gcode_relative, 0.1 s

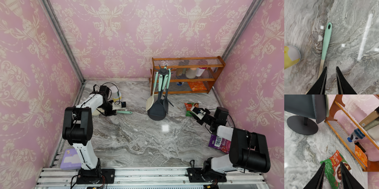R 357 -292 97, 77 50 -40, 63 -57 52, 37. L 377 238 52, 16 -28 -95, -98 -14 -13, 23. Camera -121 60 857, 63 -1 -77, -1 -100 1

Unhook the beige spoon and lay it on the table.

T1 G91 G1 X3.1 Y5.2 Z6.0 A3.7 B1.0 C1.4 S30.5
T2 G91 G1 X-0.8 Y-6.9 Z3.8 A-3.8 B-0.9 C1.9 S23.4
